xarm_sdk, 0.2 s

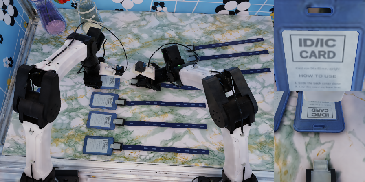R 402 1 13, 4 83 -56, 100 -5 0, 28. L 408 165 15, -5 -8 -100, -100 4 4, 68. Camera 3 -5 852, 39 1 -92, 1 -100 -1
right.set_servo_cartesian([402.4, 0.7, 13.3, -179.6, -55.9, 86.8])
right.set_gripper_position(262)
left.set_servo_cartesian([407.9, 164.9, 15.0, 177.5, -4.5, -91.8])
left.set_gripper_position(625)

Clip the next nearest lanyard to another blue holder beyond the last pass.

right.set_servo_cartesian([400.4, -1.6, 13.1, -178.9, -55.4, 85.8])
right.set_gripper_position(134)
left.set_servo_cartesian([410.6, 163.8, 19.0, 179.3, -3.9, -93.0])
left.set_gripper_position(491)
